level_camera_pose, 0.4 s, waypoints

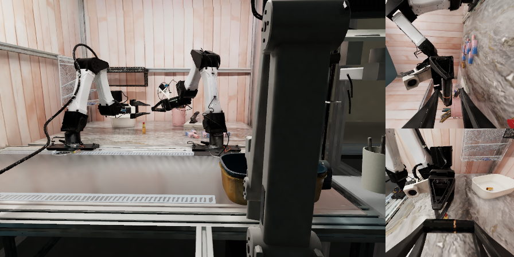R -207 137 1310, -96 29 3, 3 3 100, 78. L -244 139 1289, 100 1 -6, -1 100 -4, 40. Camera 278, 0 19 98, 100 0 0
R448534577404529503503503600078 L439535572600501494499600496040

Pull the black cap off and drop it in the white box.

R448534577404529503503502600037 L444534574600501496499600499040
